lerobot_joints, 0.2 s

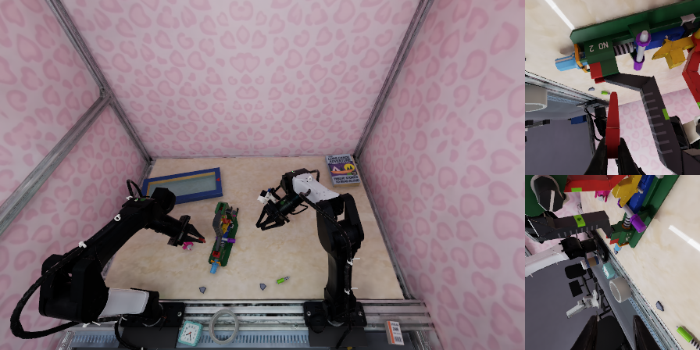R joints 19 114 86 -82 -59 -14, 257 -65 153, -44 76 -47, 10 -49 -87, 32. L joints -8 79 56 -65 46 -76, 207 153 152, -9 -72 -69, 93 -30 19, 11. Camera -114 -80 884, 64 1 -77, 0 -100 -2
{"right_j1.pos": 18.6, "right_j2.pos": 113.9, "right_j3.pos": 86.4, "right_j4.pos": -82.0, "right_j5.pos": -59.2, "right_j6.pos": -13.6, "right_grip.pos": 34, "left_j1.pos": -7.7, "left_j2.pos": 79.3, "left_j3.pos": 56.0, "left_j4.pos": -65.0, "left_j5.pos": 46.3, "left_j6.pos": -75.6, "left_grip.pos": 11}

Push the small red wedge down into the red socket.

{"right_j1.pos": 18.6, "right_j2.pos": 113.9, "right_j3.pos": 86.4, "right_j4.pos": -82.0, "right_j5.pos": -59.2, "right_j6.pos": -13.6, "right_grip.pos": 35, "left_j1.pos": -11.7, "left_j2.pos": 80.4, "left_j3.pos": 52.9, "left_j4.pos": -60.1, "left_j5.pos": 49.9, "left_j6.pos": -86.9, "left_grip.pos": 0}
